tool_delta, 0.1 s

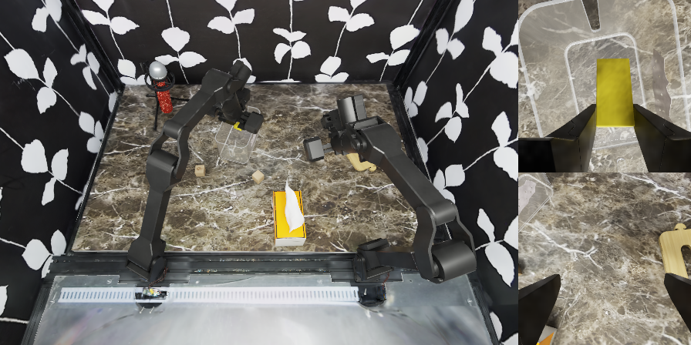R 191 678 474, -17 82 54, 95 0 30, 86. L -81 755 605, 11 97 21, 89 0 -46, 24. Camera 859, -1 87 49, 100 1 0

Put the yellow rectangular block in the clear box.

R500500500500500500499 L497500510500497500476
